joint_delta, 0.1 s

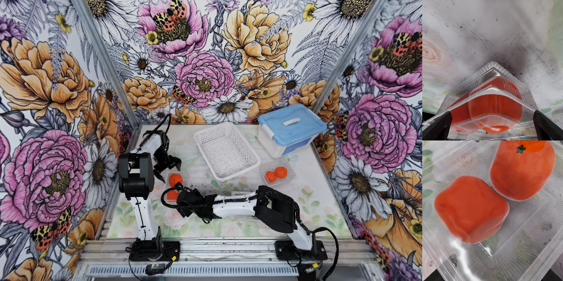R joints 73 126 82 -7 18 20, 209 198 36, 48 48 -73, 72 -70 1, 78. L joints 2 118 90 -78 13 -42, 325 274 73, -26 -23 -94, 71 -70 -2, 91. Camera -120 74 891, 64 0 -77, 0 -100 0

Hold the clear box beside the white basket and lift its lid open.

R490503517496507493491 L497489479489505498495
